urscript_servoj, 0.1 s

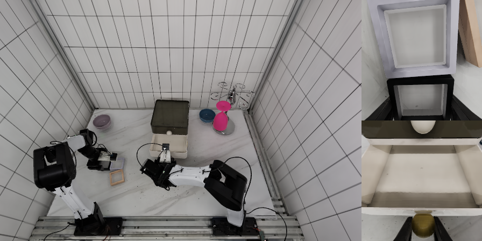R joints 64 106 65 -19 50 55, 292 7 108, 83 -5 -56, -7 -100 0, 30. L joints 18 107 64 -48 8 109, 306 373 19, 3 -16 -99, -100 3 -3, 69. Camera -127 -62 902, 65 0 -76, 0 -100 0
servoj([1.1206, 1.8566, 1.1372, -0.3397, 0.8777, 0.9528]) # right
rq_move(173) # right
servoj([0.3101, 1.8668, 1.1154, -0.8354, 0.1353, 1.9009]) # left
rq_move(64) # left

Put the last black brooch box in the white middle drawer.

servoj([1.2003, 1.8056, 1.1409, -0.6045, 0.8224, 1.1571]) # right
rq_move(217) # right
servoj([0.3147, 1.8874, 1.1052, -0.8473, 0.1404, 1.9033]) # left
rq_move(93) # left
